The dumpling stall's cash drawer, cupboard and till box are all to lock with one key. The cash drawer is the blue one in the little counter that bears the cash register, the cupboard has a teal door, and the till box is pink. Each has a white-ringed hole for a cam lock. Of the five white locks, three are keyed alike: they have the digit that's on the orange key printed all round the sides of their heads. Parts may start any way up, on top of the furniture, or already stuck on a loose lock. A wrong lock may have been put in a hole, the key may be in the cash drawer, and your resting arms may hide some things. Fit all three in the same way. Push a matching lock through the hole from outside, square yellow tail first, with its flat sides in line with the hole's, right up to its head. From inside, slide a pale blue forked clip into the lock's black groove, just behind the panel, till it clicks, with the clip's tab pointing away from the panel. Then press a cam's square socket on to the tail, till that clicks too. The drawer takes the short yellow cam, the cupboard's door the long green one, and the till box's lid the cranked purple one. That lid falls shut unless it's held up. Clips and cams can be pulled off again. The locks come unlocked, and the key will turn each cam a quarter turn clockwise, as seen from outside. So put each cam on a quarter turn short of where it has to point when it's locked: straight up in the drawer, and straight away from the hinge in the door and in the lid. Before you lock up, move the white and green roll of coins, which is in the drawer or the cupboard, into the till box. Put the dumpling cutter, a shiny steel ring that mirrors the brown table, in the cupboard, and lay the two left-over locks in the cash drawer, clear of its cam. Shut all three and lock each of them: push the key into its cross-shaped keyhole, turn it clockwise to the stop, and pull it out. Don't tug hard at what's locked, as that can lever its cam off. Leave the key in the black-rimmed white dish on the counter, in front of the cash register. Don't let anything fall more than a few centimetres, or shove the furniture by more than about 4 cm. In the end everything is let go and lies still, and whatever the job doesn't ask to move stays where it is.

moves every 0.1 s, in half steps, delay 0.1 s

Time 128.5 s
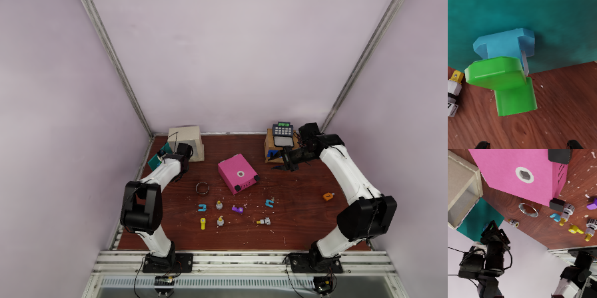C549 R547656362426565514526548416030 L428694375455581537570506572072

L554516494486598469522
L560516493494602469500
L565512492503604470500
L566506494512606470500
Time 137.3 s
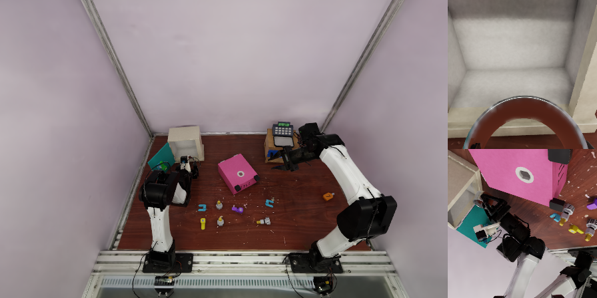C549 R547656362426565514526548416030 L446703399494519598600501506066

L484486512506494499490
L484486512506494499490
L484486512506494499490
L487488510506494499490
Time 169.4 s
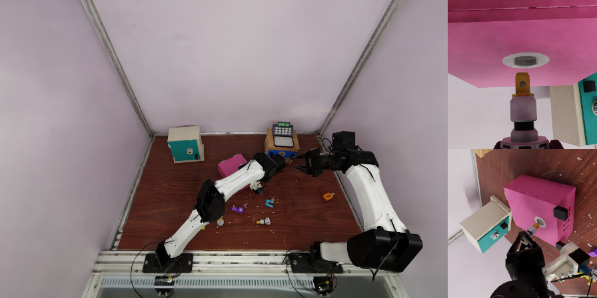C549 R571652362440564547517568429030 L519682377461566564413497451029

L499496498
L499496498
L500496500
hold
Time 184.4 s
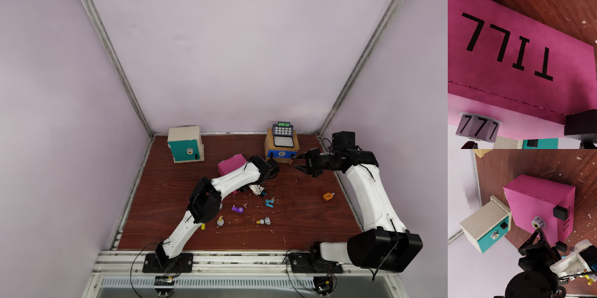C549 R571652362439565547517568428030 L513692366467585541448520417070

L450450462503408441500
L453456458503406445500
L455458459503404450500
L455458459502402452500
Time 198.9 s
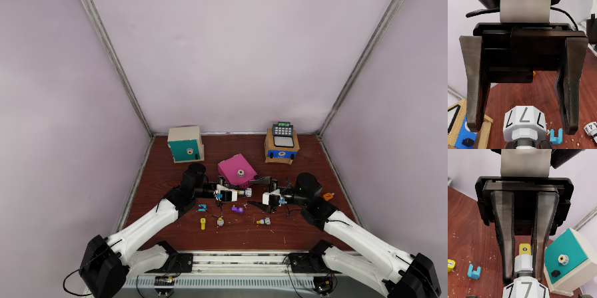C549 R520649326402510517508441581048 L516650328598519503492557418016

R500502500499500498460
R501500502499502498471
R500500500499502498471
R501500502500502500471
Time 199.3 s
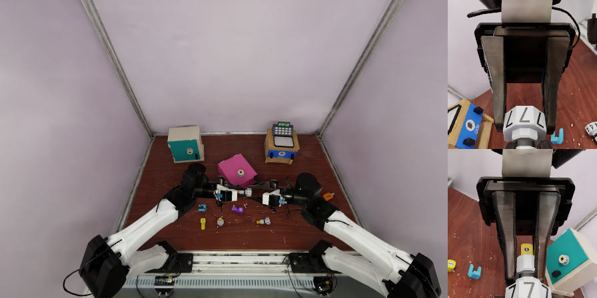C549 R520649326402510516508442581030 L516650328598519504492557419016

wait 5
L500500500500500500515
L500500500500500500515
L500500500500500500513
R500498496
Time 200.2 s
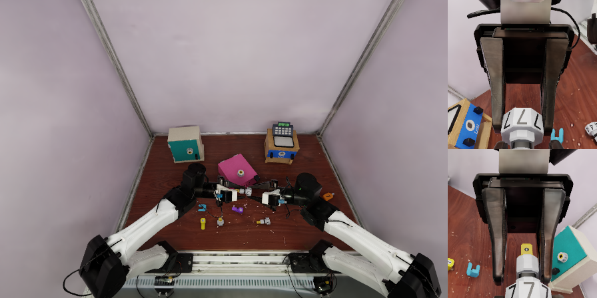C549 R520650327402510519509442581030 L516650328598519503492557418030

R499498494
R499498494
R499498494
R500498496
R500498496
R500498496
R500498496
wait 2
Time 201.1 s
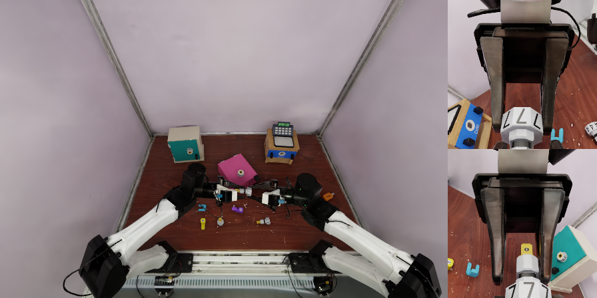C549 R520650327402510518509442581030 L516650328598519503492557418030

hold
hold
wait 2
R512508528496514500490 L478498490498504501500
R525518555491530501490 L456494480498508501500
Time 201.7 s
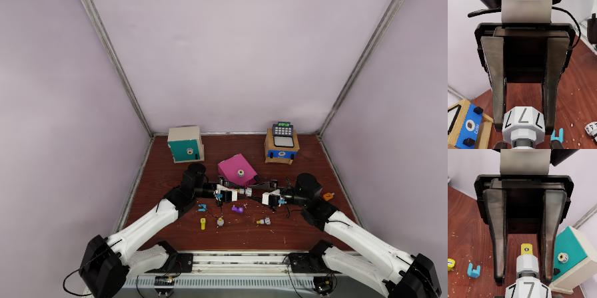C549 R520650326402510518509442581030 L516650328598519503491557418030

R540532588483550503490 L439490478500508500500
R551540611478564506490 L435490480499508498500
R565546627477576511490 L450494485500506500500
R575548637474582515490 L464498493498502501500
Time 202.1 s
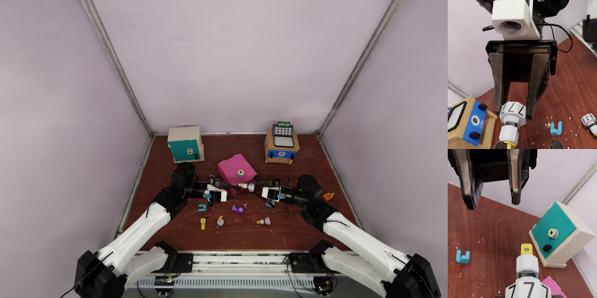C549 R526657337409512539528451582030 L506647327598518504492559419030

R587548637474588520490 L487504498
R597544635476590523490 L503504505496500500500
R608540627481592527490 L507502505
R617538622485594530490 L507502505
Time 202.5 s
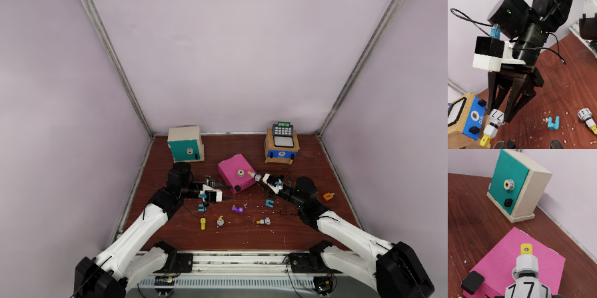C549 R538669355430517569562467571030 L505648327598519504492557419030

R627536611489596532490 L503500505
R634532603492596535490 L502498503
R638514598501596541490 L502498503
R638496598510596545490 L502498503
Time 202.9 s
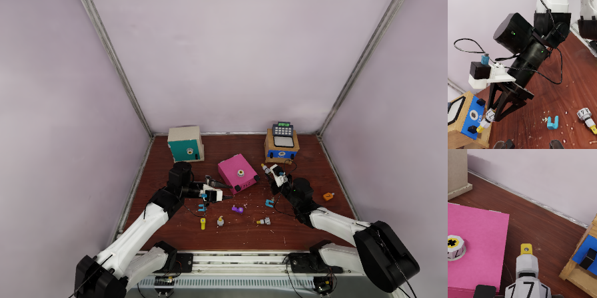C549 R554680370464520591590483540030 L505648327598519504492557418030

R631496586515592545490 L502498503
R625500575518588543490
R597500566516568532490
R574504559514550520490
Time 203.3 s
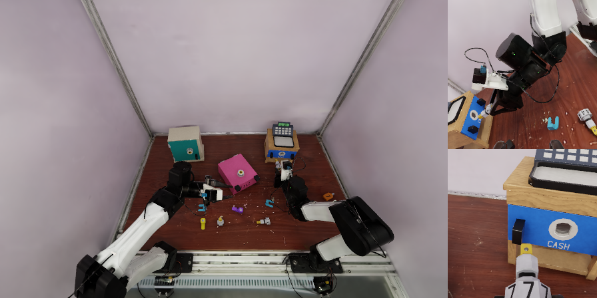C549 R569688380498519598600498502030 L505648328598518504493557418030

R545506546507530508490
R526512536501516497490
R516504523501508497490
R517498518502508496490
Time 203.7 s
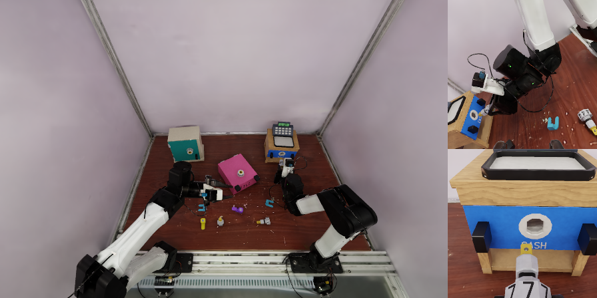C549 R572691385506520598600501494030 L505648328598518504493557418030

R517494513502508496490
R514494513502506496490
R514494513502506496490
R514494513502506496490
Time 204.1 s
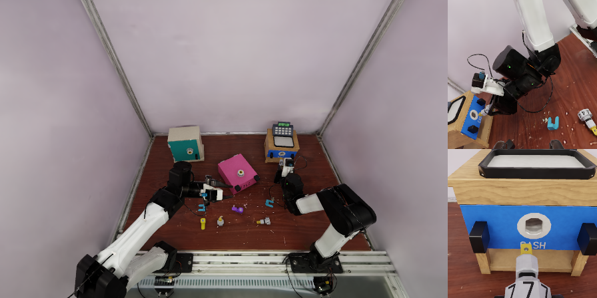C549 R573691385507520598600501493030 L505648328598518504493557418030

R512494512503506498490
R508498507
R505498504
R503496501
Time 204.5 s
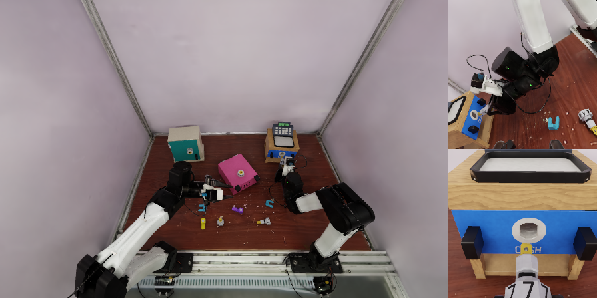C549 R574691387509519598600500491030 L505648328598518504493557418030

R503494501
R501496502
hold
hold
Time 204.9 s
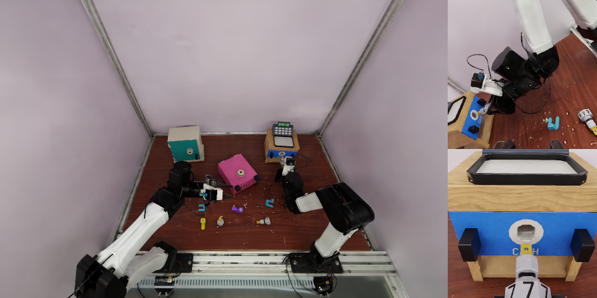C549 R574690387509518598600500490030 L505648328598518504493557418030

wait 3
R500492504503500501490
R499484510508498502490
R499486514507498500490
R499490514507498500490
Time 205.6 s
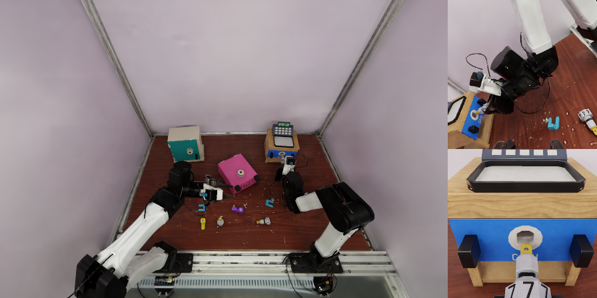C549 R575689388510516598599500490030 L505648328598518504493557418030

R498496513
R498498513
R495504507497496499490
R493510504495496499490
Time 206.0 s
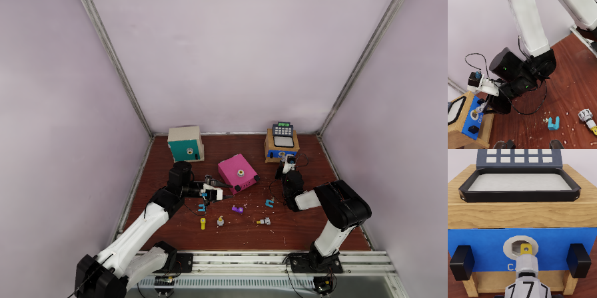C549 R576688390512514598599500488030 L505648328598518504493557418030

R493516500492496498490
R492518498492496498490
R492518498492496498490
R492516498493494500490
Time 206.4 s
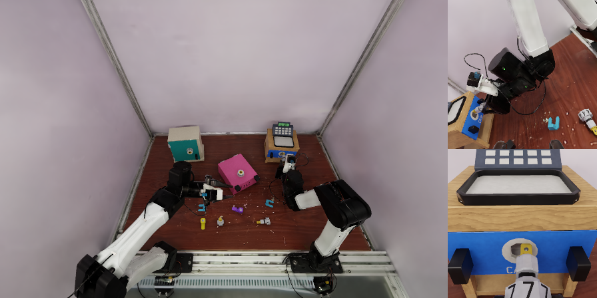C549 R576688390512514598599500488030 L505648328598518504493557418030

R492514498495494499490
R492514498495494499490
R492514498495496499490
R494514497495496499490
R495512499495498499490
R496508498
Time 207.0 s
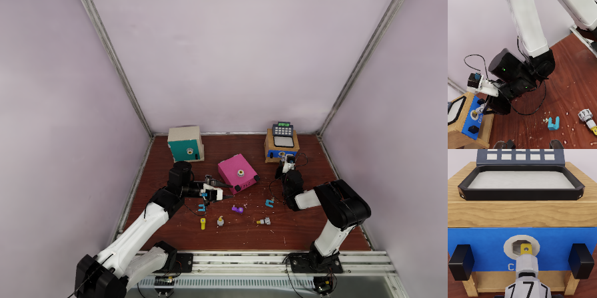C549 R576690390510516598599500489030 L505648328598518504493557418030

R497504499
hold
hold
hold
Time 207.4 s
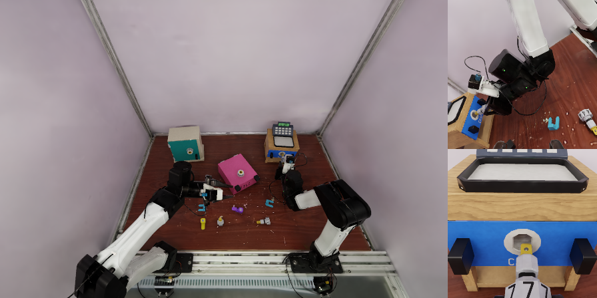C549 R576691390510517598599499490030 L505648328598518504493557418030

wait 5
R499496503
R499496505
R497498506
R497500506
R499504505
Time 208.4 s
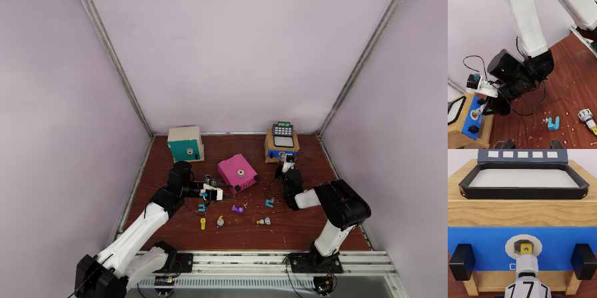C549 R575689391510516598599500490030 L505648328598518504493557418030

R500506504
R499508503
R498508501
R500508500
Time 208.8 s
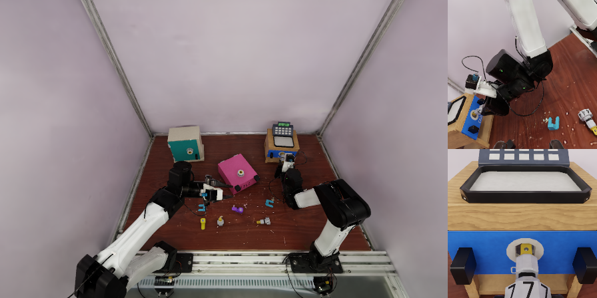C549 R575689392510516598599500490030 L505648328598518504493557418030

R500508500
R500506500
R500504500
hold
hold
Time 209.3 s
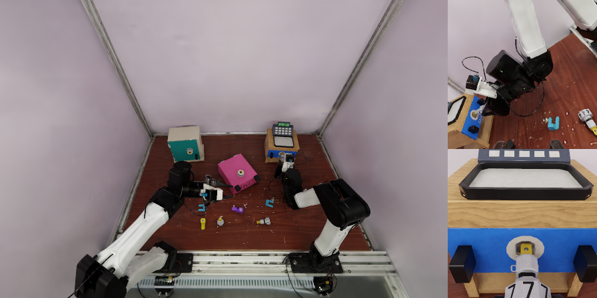C549 R575690392510517598599499490030 L505648328598518504493557418030

hold
R498502497
R499504494500498500490
R499504498
R502504503
R502502508
R503498510
R504494511
R505496509
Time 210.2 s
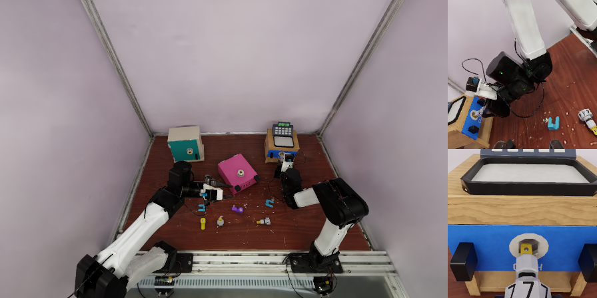C549 R575691393509517598600499491030 L505648328598518504493557418030

R503498505
hold
R503496501
R503496501
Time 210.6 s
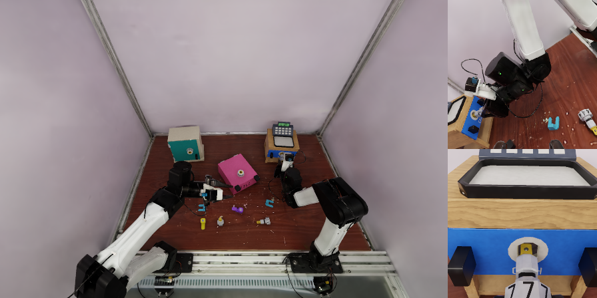C549 R575691393509517598600499491030 L505648328598518504493557418030

R503496501
R503496501
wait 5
R499496503
R500494504
R501496506
R501498506
R501500506
R500504507
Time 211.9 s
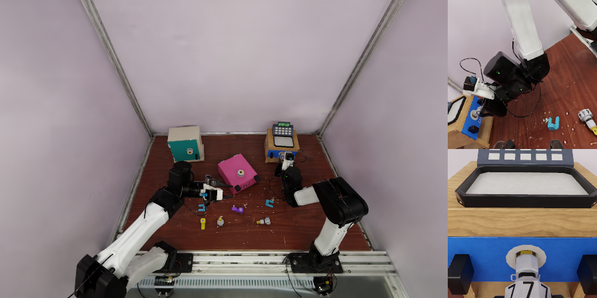C549 R575690394509516598600500491030 L505648328598518504493557418030

R501504509
R499504510
R501506509
R500500500
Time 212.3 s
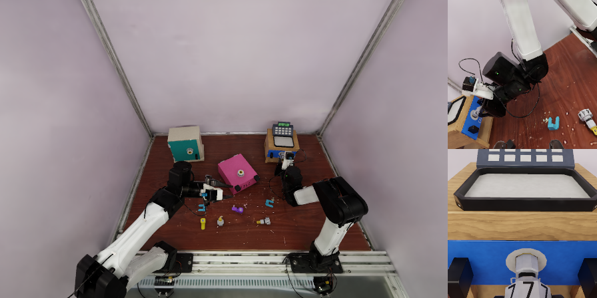C549 R575690395509516598600500491030 L505648328598518504493557418030

hold
R501500497
hold
R501500495
R501500495
R499502482
R497502471499502498490
R496502465
R499496470
R497488474
R499488475
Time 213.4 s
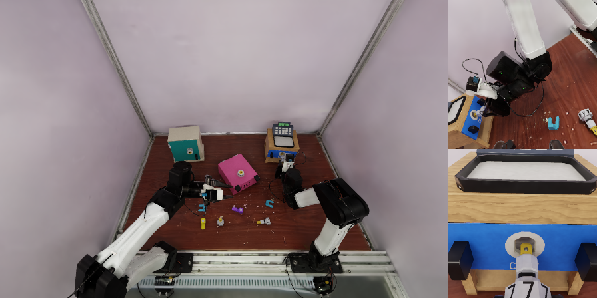C549 R575691392509518598600499491030 L505648328598518504493557418030

R500490484
R501486495
R503484505505500501490
R504484507505500501490
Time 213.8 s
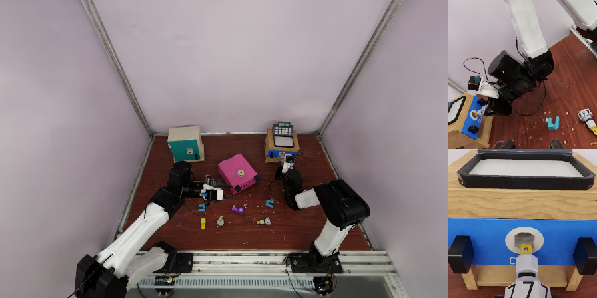C549 R575692391509519598600498491030 L505648328598518504493557418030

R501484506
R498486504
R498490501
R498490501
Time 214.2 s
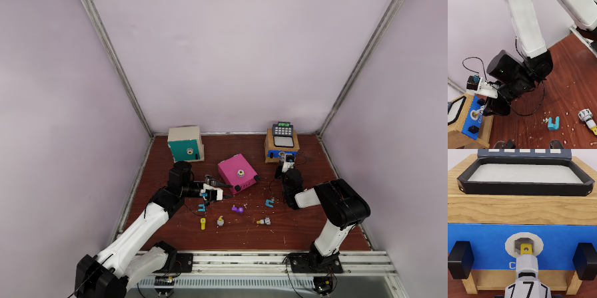C549 R575691391509518598600498491030 L505648328598518504493557418030

R498490501
R498492501
R498492501
R500494500
R500496500
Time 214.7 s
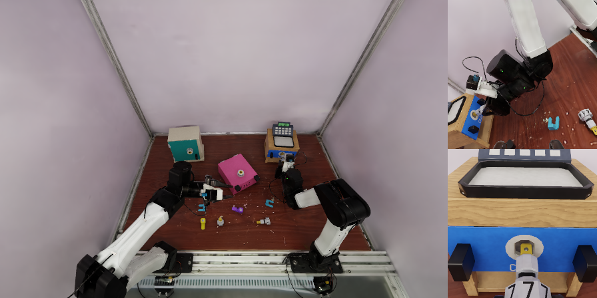C549 R575690392509517598600499491030 L505648328598518504493557418030

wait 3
R501508502496500500490
R502514503493500500490
R502516503491500501490
R503520505491502501490
R505520509491502501490
